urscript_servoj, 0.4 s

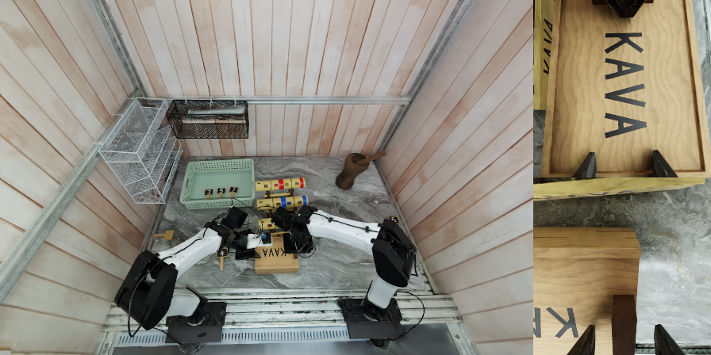R joints 53 102 74 -62 1 52, 193 -54 79, -1 0 -100, 1 -100 0, 44. L joints -30 79 42 -32 30 54, 196 92 76, 0 -59 -81, -100 1 0, 41. Camera -118 62 904, 63 -1 -77, -2 -100 0
servoj([0.9169, 1.7791, 1.2909, -1.0894, 0.0107, 0.9070]) # right
rq_move(133) # right
servoj([-0.5228, 1.3816, 0.7294, -0.5614, 0.5315, 0.9474]) # left
rq_move(143) # left

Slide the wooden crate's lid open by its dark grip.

servoj([0.9169, 1.7791, 1.2893, -1.0892, 0.0107, 0.9070]) # right
rq_move(248) # right
servoj([-0.5256, 1.3860, 0.7326, -0.5777, 0.5115, 0.9410]) # left
rq_move(145) # left
